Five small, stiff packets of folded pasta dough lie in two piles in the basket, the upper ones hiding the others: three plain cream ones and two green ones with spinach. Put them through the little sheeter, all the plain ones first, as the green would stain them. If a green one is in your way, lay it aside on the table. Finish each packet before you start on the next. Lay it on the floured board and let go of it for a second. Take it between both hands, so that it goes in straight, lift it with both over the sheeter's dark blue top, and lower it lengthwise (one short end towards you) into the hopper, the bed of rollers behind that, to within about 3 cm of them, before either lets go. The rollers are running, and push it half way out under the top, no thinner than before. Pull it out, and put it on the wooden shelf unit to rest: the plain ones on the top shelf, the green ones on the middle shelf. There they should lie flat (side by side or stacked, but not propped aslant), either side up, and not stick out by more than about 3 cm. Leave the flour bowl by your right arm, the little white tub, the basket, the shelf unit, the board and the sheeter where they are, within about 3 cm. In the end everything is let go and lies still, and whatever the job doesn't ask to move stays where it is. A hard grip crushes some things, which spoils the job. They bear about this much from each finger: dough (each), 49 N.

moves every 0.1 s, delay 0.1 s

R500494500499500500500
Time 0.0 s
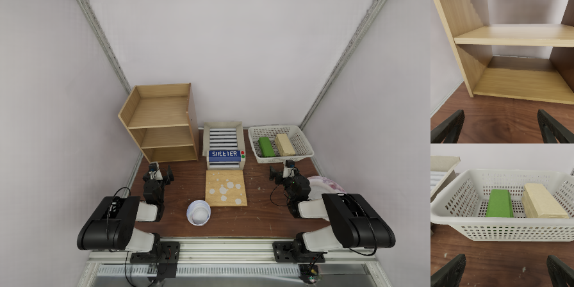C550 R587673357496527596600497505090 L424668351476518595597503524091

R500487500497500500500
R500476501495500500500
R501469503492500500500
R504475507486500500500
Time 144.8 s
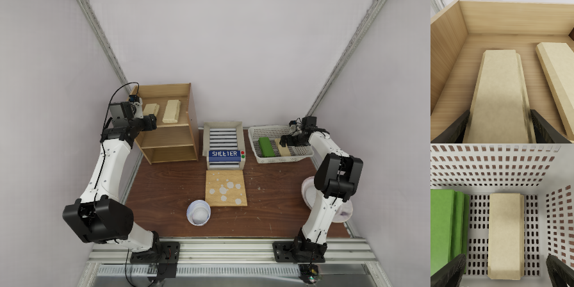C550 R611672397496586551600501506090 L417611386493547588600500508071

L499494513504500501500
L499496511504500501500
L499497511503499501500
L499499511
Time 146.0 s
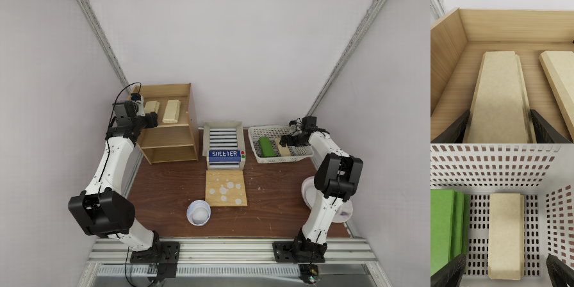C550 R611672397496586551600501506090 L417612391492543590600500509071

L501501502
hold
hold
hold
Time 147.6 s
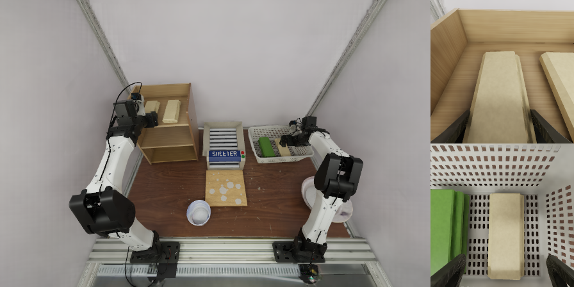C550 R611672397496586551600501506090 L417612391491543590600501509071

hold
hold
hold
hold
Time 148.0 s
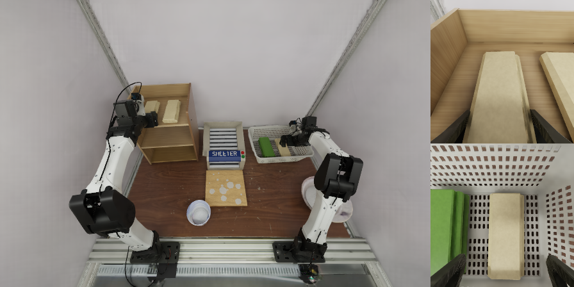C550 R611672397496586551600501506090 L417612391491543590600501509071

hold
hold
hold
hold
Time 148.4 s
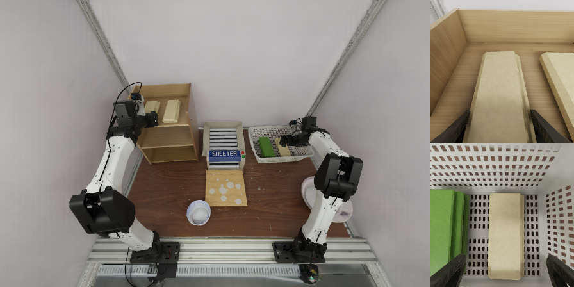C550 R611672397496586551600501506090 L417612391491543590600501509071

hold
hold
hold
hold
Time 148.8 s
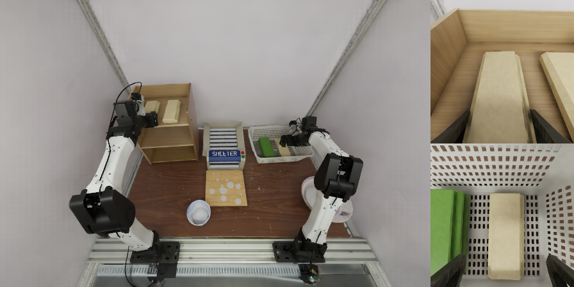C550 R611672397496586551600501506090 L417612391491543590600501509071

hold
hold
hold
hold
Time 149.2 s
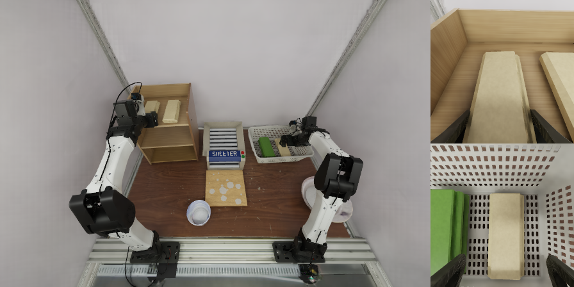C550 R611672397496586551600501506090 L417612391491543590600501509071

hold
hold
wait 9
L500500500500500500518
L500500500500500500518
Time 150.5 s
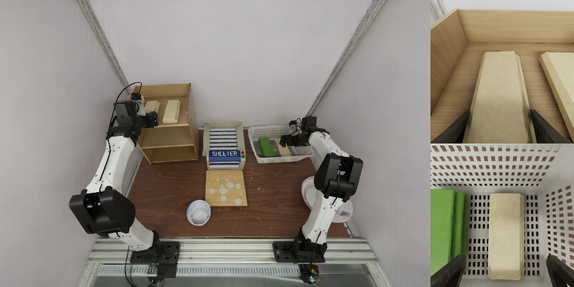C550 R611672397496586551600501506090 L417611391491542590600501509073

L499504499499500499512
L499519496494500499500
L500524495491500498500
L501524495491501499500
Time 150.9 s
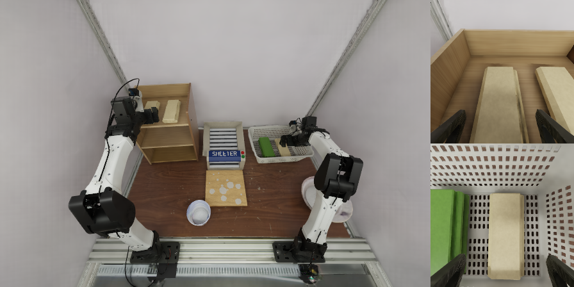C550 R611672397496586551600501506090 L417606393491536593600501509087

R501505502 L501522495492501499500
R500509504 L500518496494501499500
R501517508 L501511494496501499500
R501526512 L502502492
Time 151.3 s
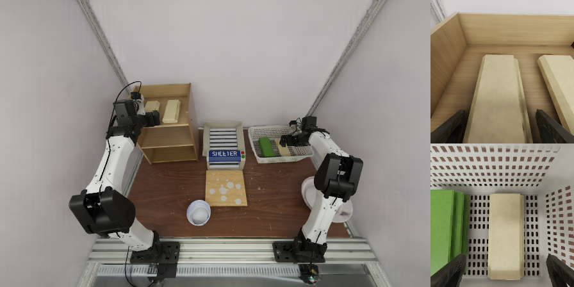C550 R611671398497586551600500506090 L417612391492543590600500509087

R501538516 L502495486
R501550518 L502490479
R501551515 L502487470
R501547513 L502485465
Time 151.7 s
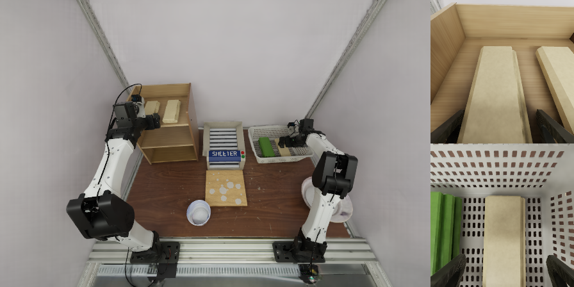C550 R612682401496586550600501506090 L419612386493545589600499508087

R500537509 L501484463
R500534506 L500484465
R499527504 L499488472
R499522503 L499492477
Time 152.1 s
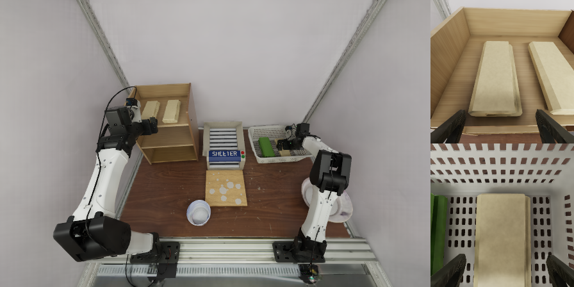C550 R612688403497586552600500506090 L420607375493543590600499508087

R499518502499501500494 L498496487
R499517501498501500494 L498498493
R499518499497501500489 L497497498
R498517498497501500489 L497497498
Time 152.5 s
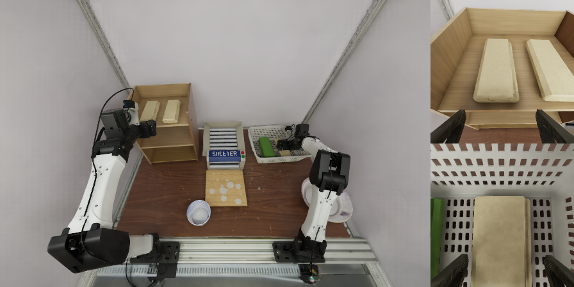C550 R612690404497585552600500506081 L420607372494544590600499508087

R498511499498500500489 L497496499
R499504500499500500489 L497496499
R501500501500500500489 L498496499
R502499500500500500489 L499496499
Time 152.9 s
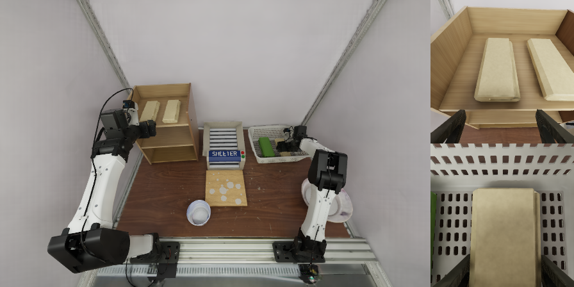C550 R611693403497586551600501506070 L419607372493544590600499508087

R502499500500500500494 L499496499
R502499501500500500494 L499497500
R502493502500500500494 L500498500
R501487503500500500504
